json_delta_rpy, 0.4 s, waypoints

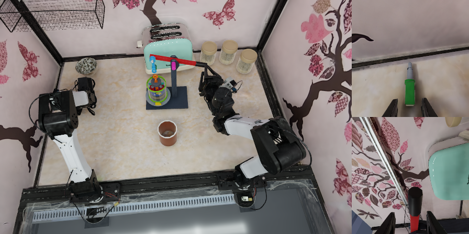R 408 -189 244, 99 14 7, 3 26 -96, 40. L 427 484 25, 17 85 -51, 98 -19 1, 27. Camera -133 -28 915, 45 -3 -89, -8 -100 -1

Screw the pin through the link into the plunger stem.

{"right": {"position": {"x": 0.1, "y": 0.0, "z": 0.3}, "rotation": {"roll": -0.1, "pitch": -0.1, "yaw": 0.0}}, "left": {"position": {"x": 3.6, "y": 12.8, "z": -11.6}, "rotation": {"roll": -0.6, "pitch": -0.1, "yaw": -0.6}}}
